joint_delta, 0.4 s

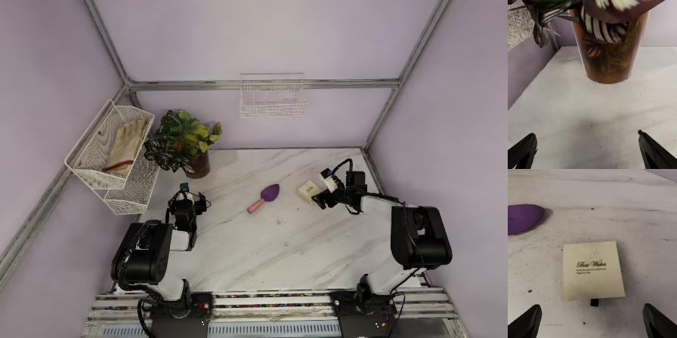R joints -2 96 48 -1 -25 -26, 407 -237 78, 59 42 -69, 58 -82 0, 92. L joints -3 91 20 51 -17 1, 382 335 99, 91 25 -34, 23 -97 -11, 92. Camera -117 63 888, 63 -1 -77, -2 -100 0

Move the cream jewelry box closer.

R505512515488482488500
